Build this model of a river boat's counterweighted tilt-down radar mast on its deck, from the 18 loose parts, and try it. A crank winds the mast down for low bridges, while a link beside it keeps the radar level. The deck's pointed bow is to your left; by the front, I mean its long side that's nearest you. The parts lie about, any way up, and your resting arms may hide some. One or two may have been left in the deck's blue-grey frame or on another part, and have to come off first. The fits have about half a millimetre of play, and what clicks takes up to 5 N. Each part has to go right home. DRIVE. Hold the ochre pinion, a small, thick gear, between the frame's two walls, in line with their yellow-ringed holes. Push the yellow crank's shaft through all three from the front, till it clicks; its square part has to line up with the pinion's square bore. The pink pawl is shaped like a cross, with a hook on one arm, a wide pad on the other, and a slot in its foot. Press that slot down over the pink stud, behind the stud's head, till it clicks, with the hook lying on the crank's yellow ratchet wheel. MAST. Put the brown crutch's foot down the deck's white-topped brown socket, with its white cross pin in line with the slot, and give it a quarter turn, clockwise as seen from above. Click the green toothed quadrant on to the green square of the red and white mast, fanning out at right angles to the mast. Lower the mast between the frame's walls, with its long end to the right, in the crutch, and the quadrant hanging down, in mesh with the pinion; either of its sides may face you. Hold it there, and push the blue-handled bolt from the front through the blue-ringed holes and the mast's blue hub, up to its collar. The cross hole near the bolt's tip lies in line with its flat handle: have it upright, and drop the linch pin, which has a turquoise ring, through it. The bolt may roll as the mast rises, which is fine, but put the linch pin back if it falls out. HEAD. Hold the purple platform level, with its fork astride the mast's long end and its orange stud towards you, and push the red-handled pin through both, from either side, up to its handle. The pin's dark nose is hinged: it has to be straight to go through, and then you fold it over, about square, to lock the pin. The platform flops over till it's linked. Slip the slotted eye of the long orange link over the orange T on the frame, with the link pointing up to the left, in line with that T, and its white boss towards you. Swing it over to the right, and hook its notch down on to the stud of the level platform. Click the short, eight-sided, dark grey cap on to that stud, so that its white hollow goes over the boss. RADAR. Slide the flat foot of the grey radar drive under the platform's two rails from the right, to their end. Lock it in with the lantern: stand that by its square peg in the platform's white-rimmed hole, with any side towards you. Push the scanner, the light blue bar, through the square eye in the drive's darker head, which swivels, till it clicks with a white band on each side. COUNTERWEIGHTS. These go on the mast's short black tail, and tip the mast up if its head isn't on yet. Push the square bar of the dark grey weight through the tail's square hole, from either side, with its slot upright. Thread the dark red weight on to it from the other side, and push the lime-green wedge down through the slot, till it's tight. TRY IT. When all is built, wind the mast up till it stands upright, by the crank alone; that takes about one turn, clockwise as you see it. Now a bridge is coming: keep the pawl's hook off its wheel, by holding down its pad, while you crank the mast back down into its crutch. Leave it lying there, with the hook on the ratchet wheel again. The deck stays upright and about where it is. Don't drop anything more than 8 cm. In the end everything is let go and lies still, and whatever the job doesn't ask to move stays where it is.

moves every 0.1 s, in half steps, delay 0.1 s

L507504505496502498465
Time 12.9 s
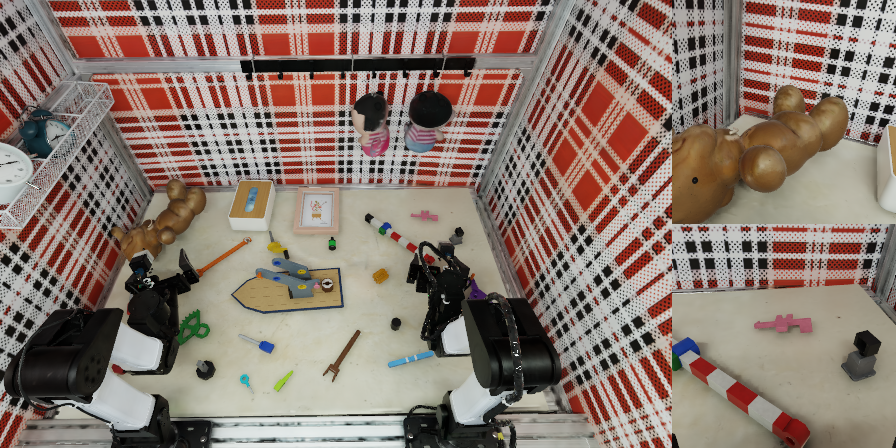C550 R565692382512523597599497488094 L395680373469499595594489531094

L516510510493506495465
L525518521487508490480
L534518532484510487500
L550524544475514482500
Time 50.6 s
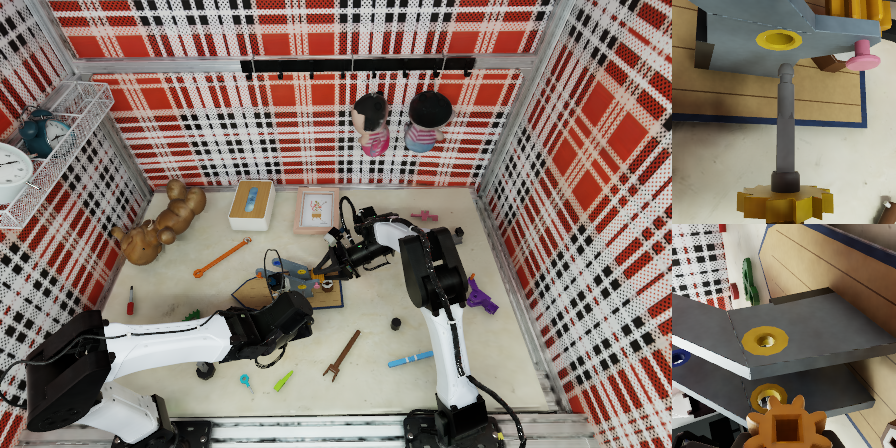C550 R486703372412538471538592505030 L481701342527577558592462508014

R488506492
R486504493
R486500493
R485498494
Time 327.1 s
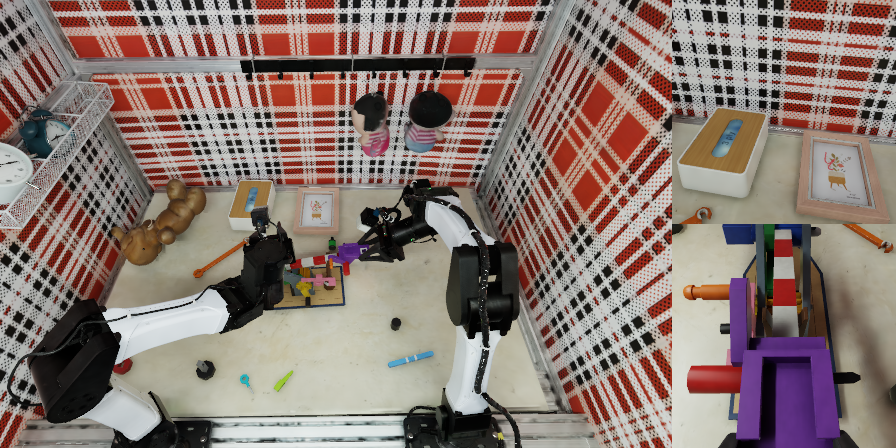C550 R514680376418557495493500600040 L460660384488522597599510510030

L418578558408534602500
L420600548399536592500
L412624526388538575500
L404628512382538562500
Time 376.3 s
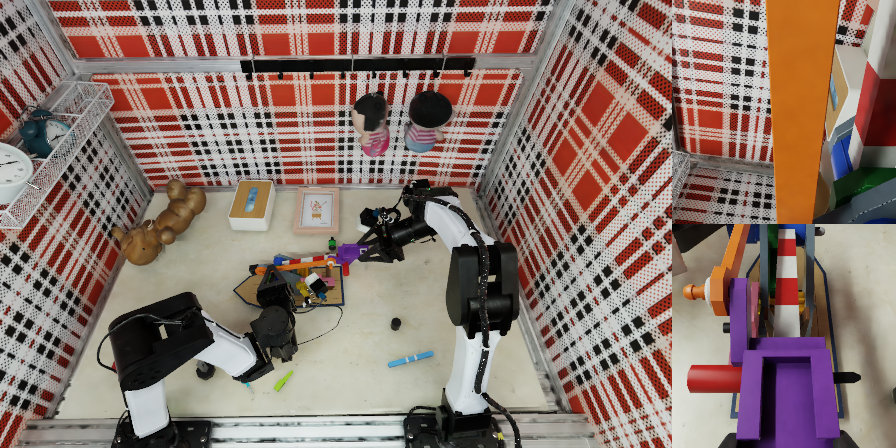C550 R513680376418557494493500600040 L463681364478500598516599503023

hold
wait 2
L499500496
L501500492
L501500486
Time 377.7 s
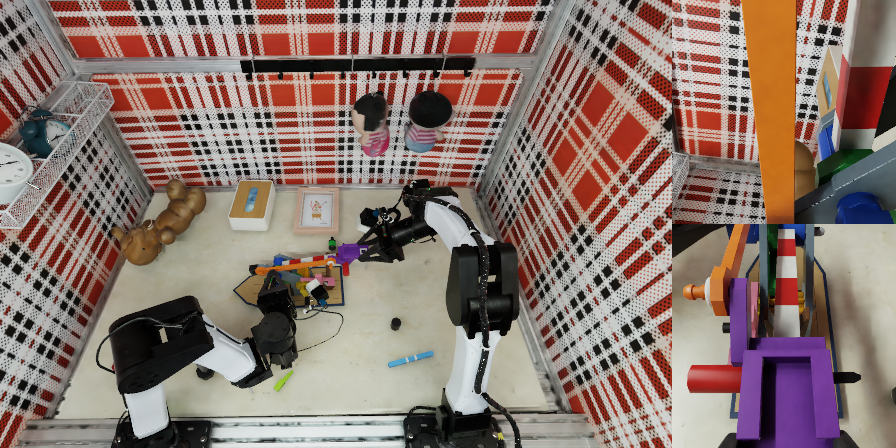C550 R513680376418557494493500600040 L464682361479501598515599502023

L501494489
L499494493
L499494493
L501494494
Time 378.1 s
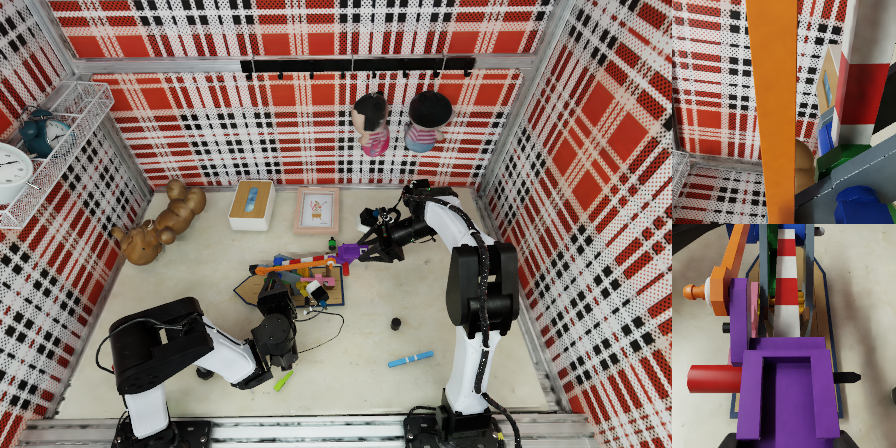C550 R513680376418557494493500600040 L464682360479501598515599502023

L501494494
L501494494
L500496497
hold
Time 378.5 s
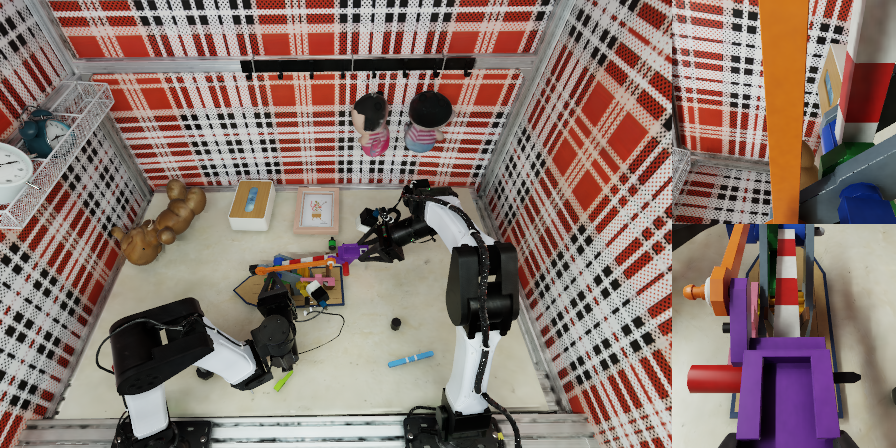C550 R513680376418557494493500600040 L464682360479501598515599503023

hold
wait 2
L502500490
L505500481
L516498469500504497500
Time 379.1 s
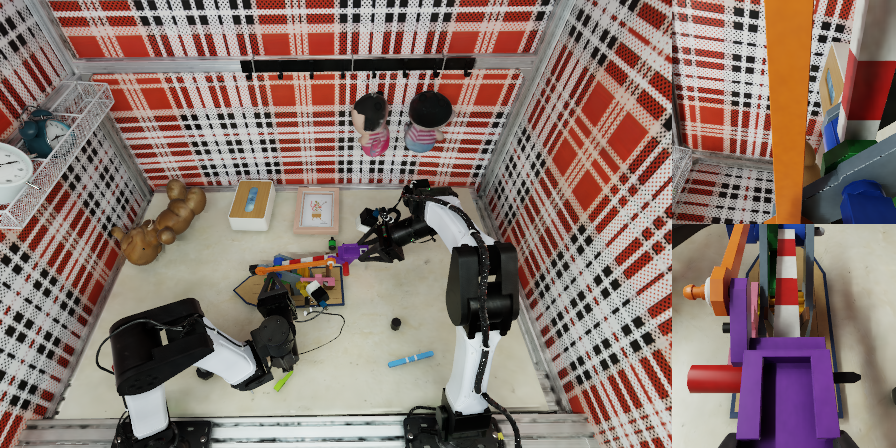C550 R513680376418557494493500600040 L465681358479500598515599503023

L523498462498508494500
L548498470494520484500
L571502482492532475500
L601516494482542466500
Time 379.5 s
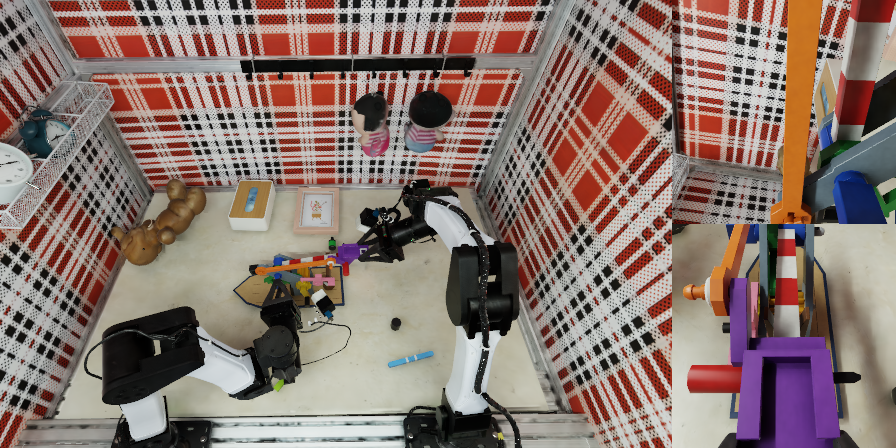C550 R513680376418557494493500600040 L469679353485501599521598502023

L631526501472552461500
L647538495457554455520
L648550487446552454520
L643568478433544457511
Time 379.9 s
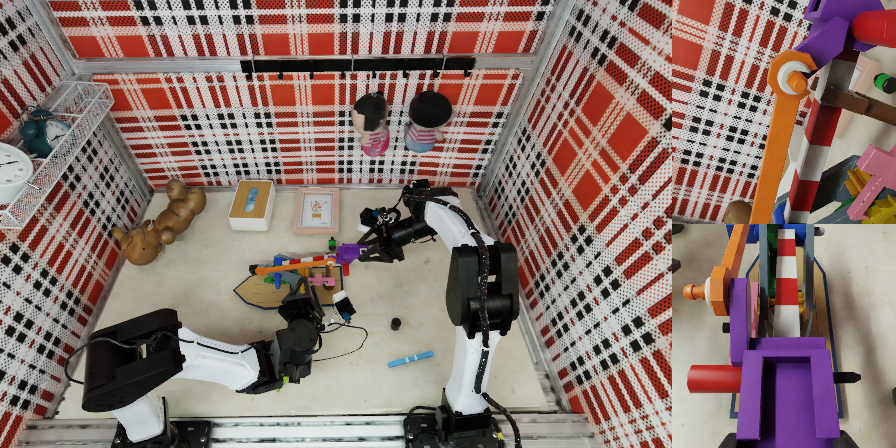C550 R513680376418557494493500600040 L488679353509512599539591486036

L635578471424538459500
L630594465411526462500
L625614459399518467500
L617630450386506472500
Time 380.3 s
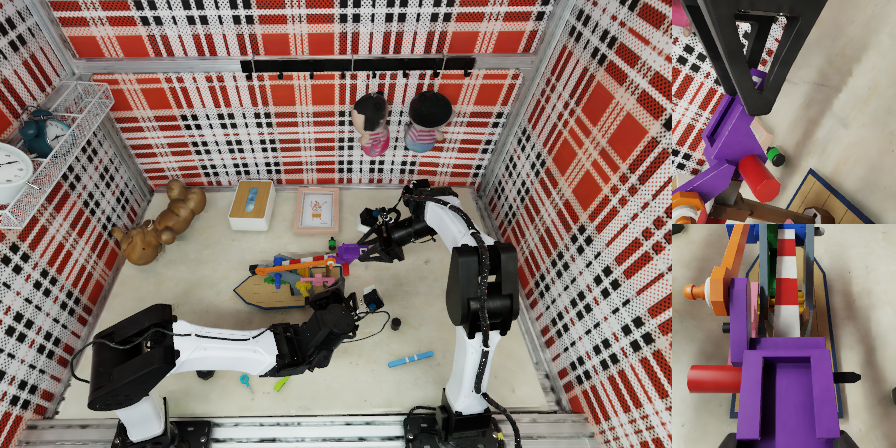C550 R513680376418557494493500600040 L513683351536538585556564448042

L606636440377496474500
L582630439382488483500
L560624440389482491500
L526608453412480500500
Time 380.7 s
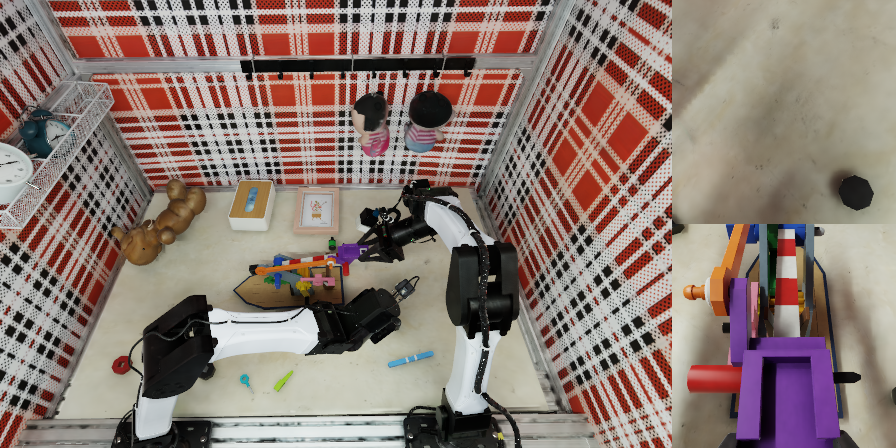C550 R513680376418557494493500600040 L534694344546568557562521425042

L507590468433482507500
L488568479456486510500
L484550487472490510500
L483538496484492508500
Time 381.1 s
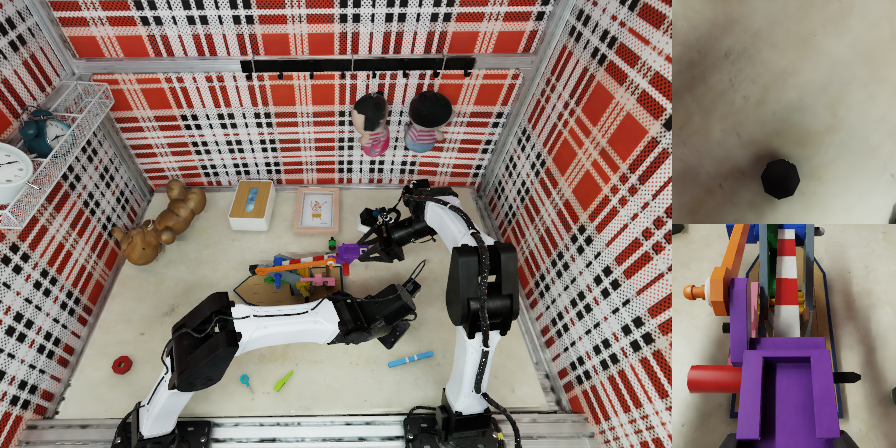C550 R513680376418557494493500600040 L536701340544579542566503425042

L487530500488494507500
L490528503491494505500
L491526505492496506500
L491524505494496505500
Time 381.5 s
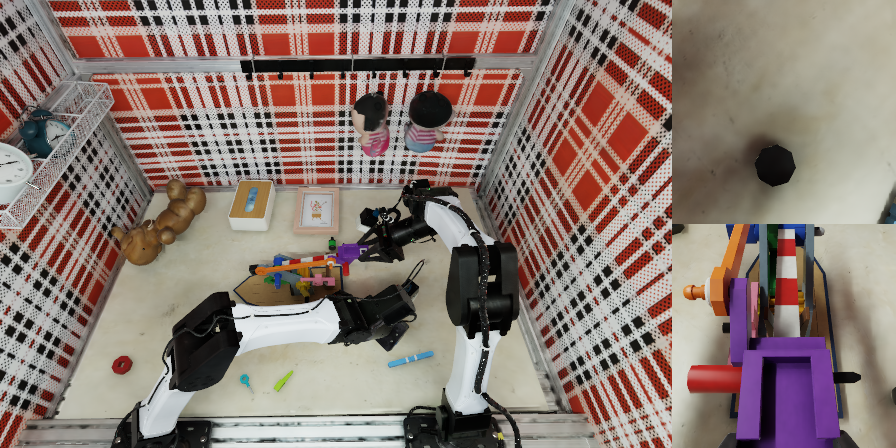C550 R513680376418557494493500600040 L535703339542582540567501426042

L494518505497498505500
L496508501
hold
hold
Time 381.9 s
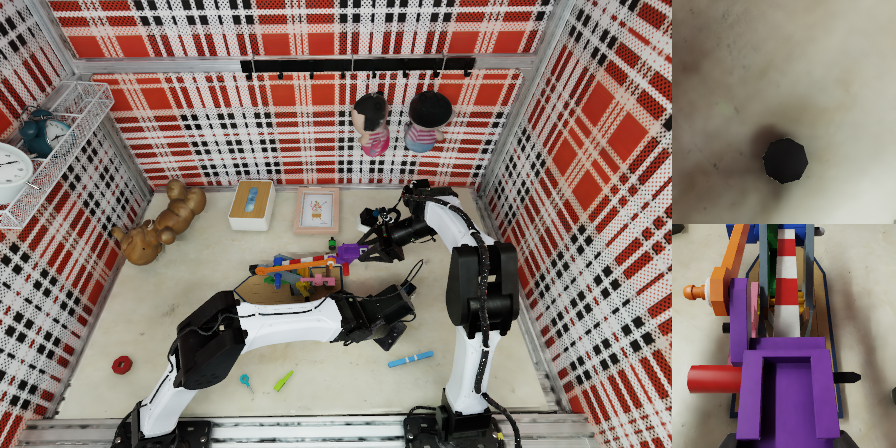C550 R513680376418557494493500600040 L534706340539584538568501427042

L503496500
L503496500
hold
hold
hold
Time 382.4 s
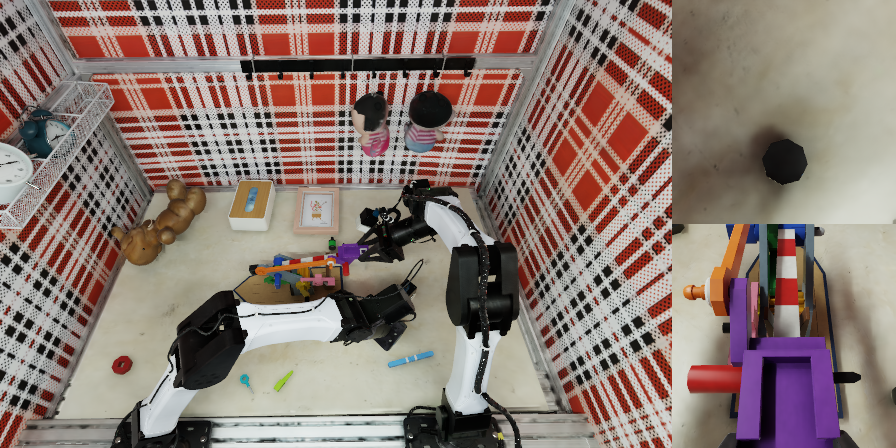C550 R513680376418557494493500600040 L534706340540584538568501427042

L493514485486520509500
L483530470473542520500
L486532486475560526500
L488534505480574529500
L505530522492572522500
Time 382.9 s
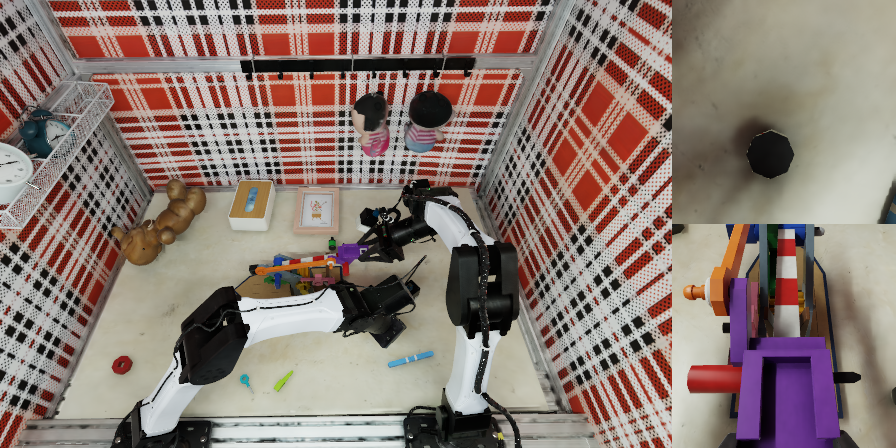C550 R513680376418557494493500600040 L534707341539589523553498415042

L519526529502568514500
L519534513503552510500
L517542499502538509500
L510546487499524508500
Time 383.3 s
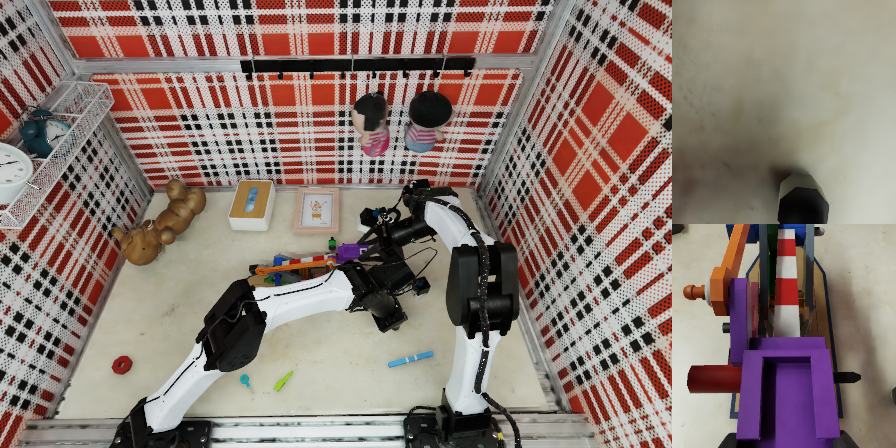C550 R513680376418557494493500600040 L538710347540591515533501406042

L507544484498516507500
L506534485497512505500
L507524486497508503500
L507514489497508500500
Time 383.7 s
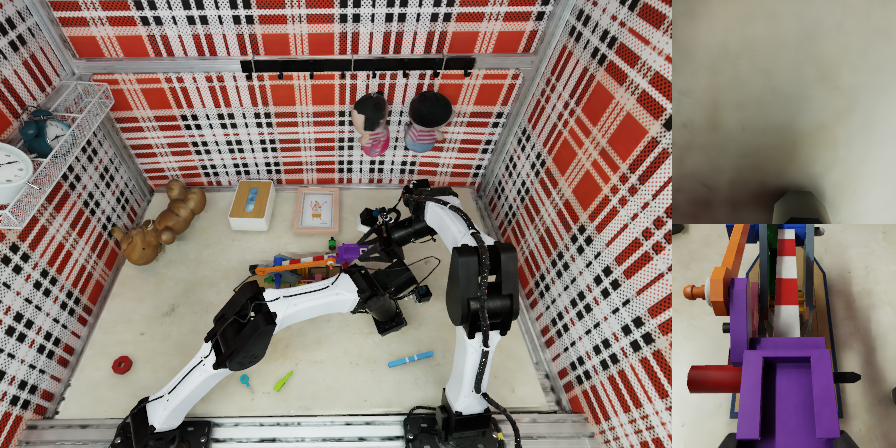C550 R513680376418557494493500600040 L538716347537592512527502404042

L504510489497506500500
L504508489497506500500
L505508491498506501500
L504508489
